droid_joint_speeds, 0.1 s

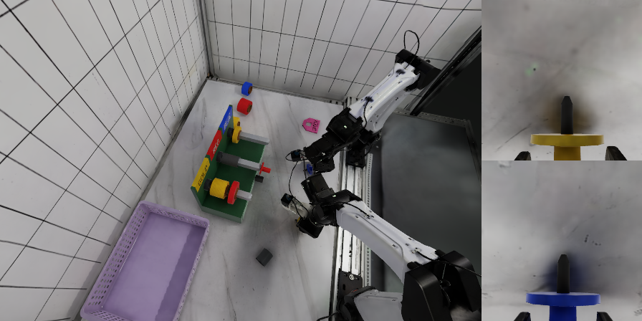R joints 49 83 46 -49 2 34, 162 -133 35, 8 2 -100, 25 -97 0, 46. L joints -54 89 51 -48 -3 -34, 164 95 35, 9 -4 -100, -35 -94 0, 46. Camera 317 346 798, 15 -48 -86, -96 -28 -1

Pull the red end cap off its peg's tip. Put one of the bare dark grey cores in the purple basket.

[0.01, -0.12, 0.05, -0.10, 0.05, 0.00, 0.50, -0.01, -0.11, 0.05, -0.12, 0.00, -0.01, 0.50]
